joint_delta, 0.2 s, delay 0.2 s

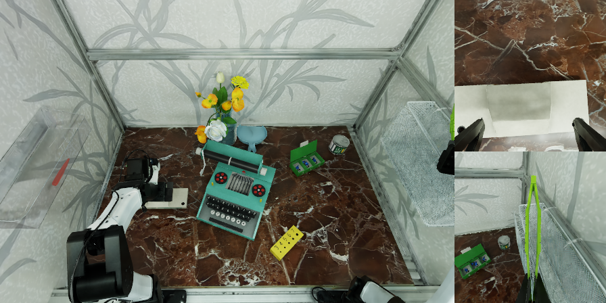R joints -37 66 94 -51 -17 -13, 279 -459 435, 88 -31 -37, -29 -95 11, 7. L joints 9 86 51 -27 5 7, 348 335 75, 47 -5 -88, -2 -100 4, 95. Camera -79 74 873, 61 0 -79, 0 -100 0

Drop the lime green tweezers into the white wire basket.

R405600570438437488493 L505497488507480503501
